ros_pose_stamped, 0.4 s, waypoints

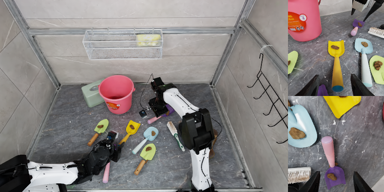R 423 -127 101, 18 18 -97, 84 49 24, 50. L 242 71 96, 82 -39 -41, -43 -90 -1, 51. Camera -129 -64 888, 65 0 -76, -1 -100 -1
right_pose: {position: {x: 0.4228, y: -0.1272, z: 0.1009}, orientation: {x: 0.488, y: 0.863, z: 0.122, w: 0.033}}
right_gripper: {position: 0.0505}
left_pose: {position: {x: 0.2418, y: 0.0709, z: 0.0965}, orientation: {x: 0.819, y: -0.190, z: 0.530, w: 0.115}}
left_gripper: {position: 0.0513}

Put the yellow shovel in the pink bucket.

right_pose: {position: {x: 0.4131, y: -0.1264, z: 0.0947}, orientation: {x: 0.455, y: 0.887, z: 0.077, w: 0.020}}
right_gripper: {position: 0.0500}
left_pose: {position: {x: 0.2417, y: 0.0709, z: 0.0966}, orientation: {x: 0.819, y: -0.190, z: 0.530, w: 0.115}}
left_gripper: {position: 0.0500}
